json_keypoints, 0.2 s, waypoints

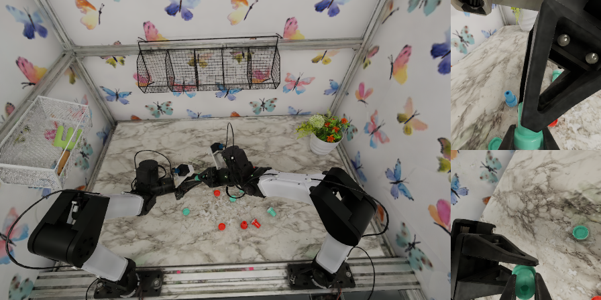R 311 67 136, 34 79 -51, 48 -61 -63, 17. L 310 93 116, 38 -87 -31, -92 -34 -17, 25. Camera -101 -6 808, 62 -1 -78, -4 -100 -1
{"right": {"points": [269.9, -27.5, 197.3, 302.1, 78.5, 147.8, 319.6, 56.1, 124.6]}, "left": {"points": [264.6, 198.2, 152.6, 288.9, 85.7, 111.8, 330.8, 101.0, 119.7]}}

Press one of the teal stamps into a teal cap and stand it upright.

{"right": {"points": [271.0, -26.9, 197.1, 306.2, 74.3, 142.2, 315.8, 62.2, 129.6]}, "left": {"points": [264.9, 198.4, 152.1, 278.4, 82.1, 109.1, 341.7, 105.3, 120.5]}}
